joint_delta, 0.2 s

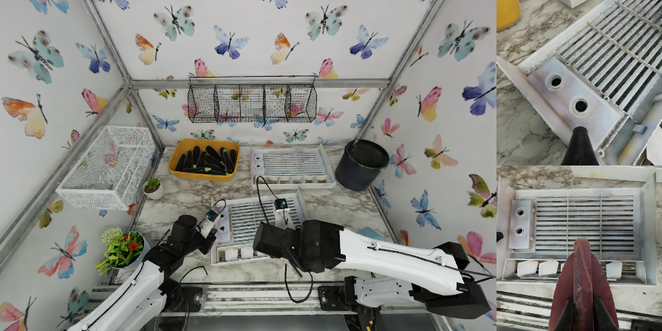R joints 75 81 79 -74 27 64, 145 -53 213, 49 10 -86, 14 -99 -3, 17. L joints -24 45 16 -15 11 11, 213 175 71, 56 -46 -69, -63 -77 0, 0. Camera -53 42 802, 63 0 -77, -1 -100 0

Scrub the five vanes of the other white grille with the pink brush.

R547539518495527562483 L501501499484495499500
